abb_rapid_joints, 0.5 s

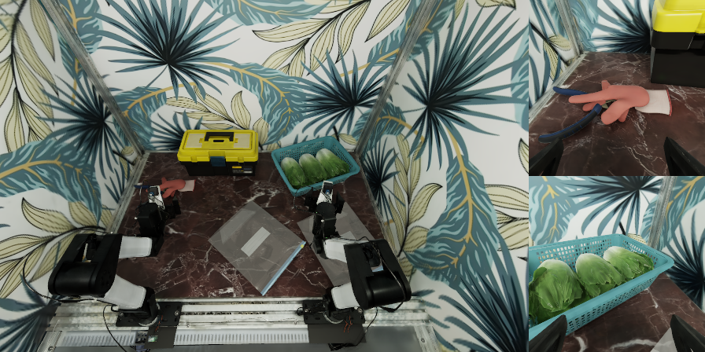R joints 9 83 20 53 24 0, 387 -314 149, 95 -27 -15, -26 -96 7, 94. L joints -1 89 21 49 -13 -1, 388 335 94, 92 21 -33, 20 -98 -5, 94. Camera -109 -63 883, 62 -2 -79, -1 -100 1
T_ROB_R: MoveAbsJ [8.9,82.8,20.4,53.5,24.4,0.4], vmax, fine, tool0;
T_ROB_R: g_MoveTo 94.4;
T_ROB_L: MoveAbsJ [-0.8,88.6,20.8,49.2,-12.9,-1.3], vmax, fine, tool0;
T_ROB_L: g_MoveTo 94.4;

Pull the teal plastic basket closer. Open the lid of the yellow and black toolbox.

T_ROB_R: MoveAbsJ [0.0,76.6,25.4,37.1,5.7,-15.3], vmax, fine, tool0;
T_ROB_R: g_MoveTo 84.3;
T_ROB_L: MoveAbsJ [-4.7,91.5,24.0,50.2,-11.4,-16.1], vmax, fine, tool0;
